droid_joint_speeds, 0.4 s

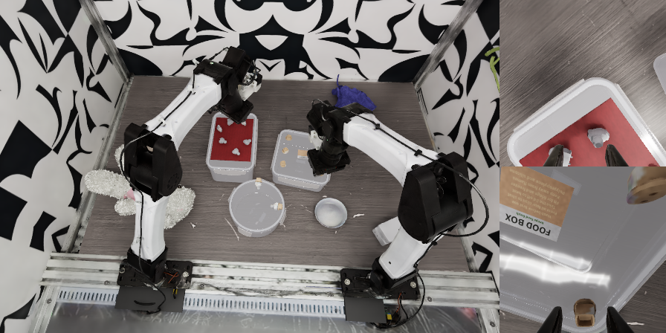R joints 27 103 81 -68 0 10, 293 -156 94, 0 0 -100, 29 -96 0, 32. L joints -24 123 117 -64 -1 14, 447 96 150, 29 -15 -94, -61 -79 -6, 33. Camera -99 29 843, 47 3 -88, 5 -100 -1

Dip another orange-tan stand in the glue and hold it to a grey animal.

[0.00, 0.00, 0.00, 0.00, 0.00, 0.00, 0.64, 0.00, -0.01, -0.01, 0.01, -0.01, -0.02, 0.63]
